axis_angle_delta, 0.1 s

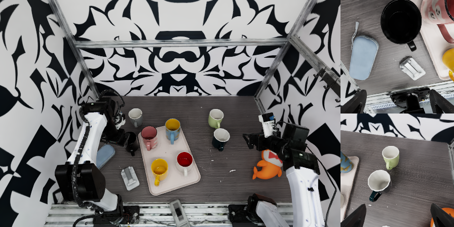R 274 -313 251, 78 21 -59, 25 -97 -2, 94. L 265 313 193, 0 -1 -100, -25 -97 1, 92. Camera -119 64 893, 62 -1 -78, -1 -100 0

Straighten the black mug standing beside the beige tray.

right position: 0.0 0.0 0.0; gripper: 9.4
left position: -0.6 0.3 -0.6; rotation: 0.55 0.79 0.27 1.9; gripper: 9.3
